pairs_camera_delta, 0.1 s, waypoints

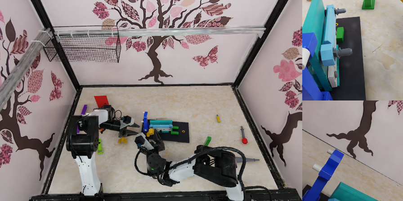R -1 163 824, -7 -78 63, 84 -38 -38, 49. L -79 161 917, 94 24 23, -8 83 -55, 35. Camera 894, 0 -64 -77

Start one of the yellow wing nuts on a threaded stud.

R: position x=+1 y=+10 z=+15 rotation rx=+0.3 ry=+11.3 rz=-8.1 grip=-42 | L: position x=+0 y=+0 z=+0 rotation rx=+0.6 ry=-0.2 rz=-0.2 grip=-1
